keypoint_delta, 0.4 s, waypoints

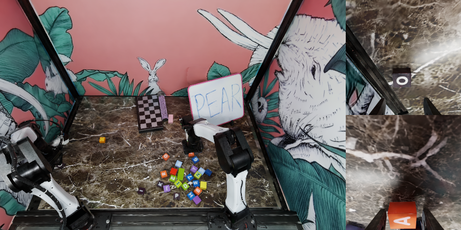R 118 893 461, 0 100 -1, 99 0 15, 45. L -549 845 385, 1 100 -1, 92 -1 -38, 47. Camera 910, 2 78 63, 100 -2 0

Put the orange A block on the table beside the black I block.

R500499500524501503474501496 L501500499494500504502499500
